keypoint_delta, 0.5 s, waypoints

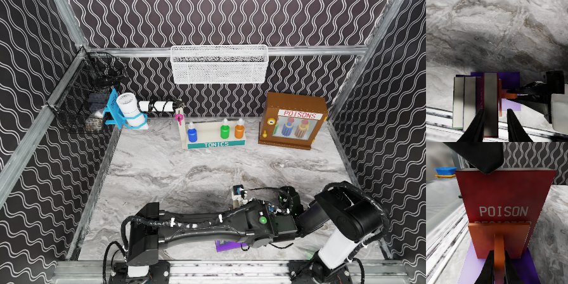R 111 819 267, -97 17 -19, -19 0 98, 10. L 78 720 250, -10 87 49, 98 1 17, 28. Camera 888, -1 78 62, 100 1 0

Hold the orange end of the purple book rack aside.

R491499497497500513501500494 L469467511497501498506502499
